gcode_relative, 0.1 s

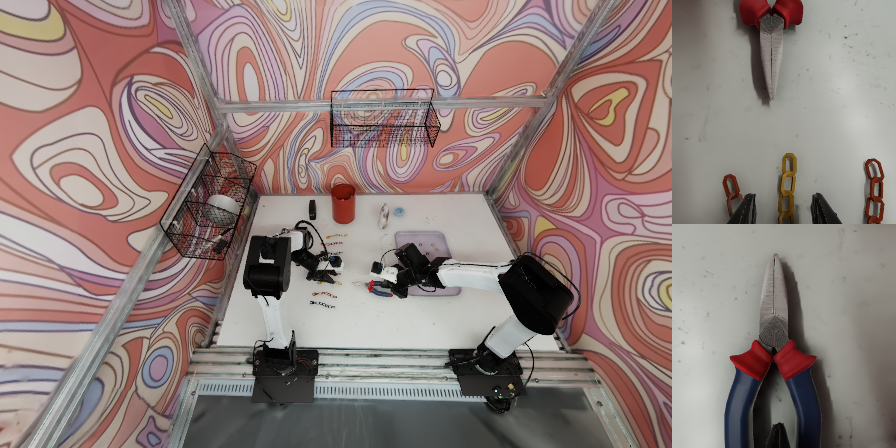R 239 -24 32, 15 56 -82, 97 -25 0, 0. L 278 160 30, -19 -68 -71, -96 26 0, 31. Camera -154 115 880, 63 3 -78, 0 -100 -4

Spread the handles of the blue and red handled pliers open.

T1 G91 G1 X0.1 Y-0.1 Z-2.3
T2 G91 G1 X0.0 Y0.0 Z0.0 A0.0 B0.0 C0.0 S30.4
